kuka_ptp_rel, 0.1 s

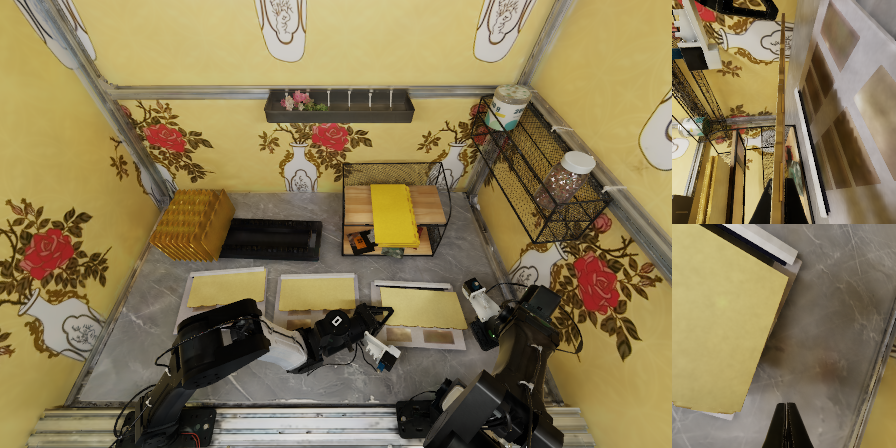R joints -47 61 33 -40 -17 -64, 189 -437 71, 45 -7 -89, 31 -92 23, 0. L joints -68 128 58 61 -5 88, 224 -208 77, 44 -88 -17, -9 14 -99, 4. Camera -76 -70 799, 64 -1 -77, -3 -100 -1

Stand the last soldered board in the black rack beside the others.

R: PTP_REL {A1 -1.35, A2 -1.00, A3 -0.66, A4 0.02, A5 -1.84, A6 -3.12}
R: GRIP(12.6)
L: PTP_REL {A1 -0.82, A2 -1.57, A3 -3.04, A4 2.05, A5 -2.14, A6 -2.28}
L: GRIP(0.0)
